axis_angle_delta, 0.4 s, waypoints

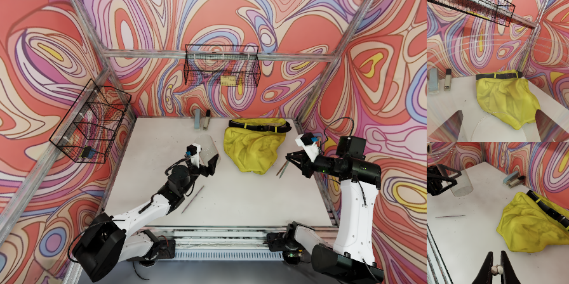R 240 -261 336, 61 61 -51, 70 -71 -1, 10. L 322 48 255, 81 -59 -2, -57 -79 24, 85. Camera -97 57 899, 60 -5 -80, -6 -100 1

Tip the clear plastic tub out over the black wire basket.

right position: 0.0 0.0 0.0; rotation: 0.81 -0.18 0.55 0.1; gripper: 0.0
left position: -6.9 -10.3 -5.4; rotation: 0.39 -0.34 -0.85 20.7; gripper: 6.8
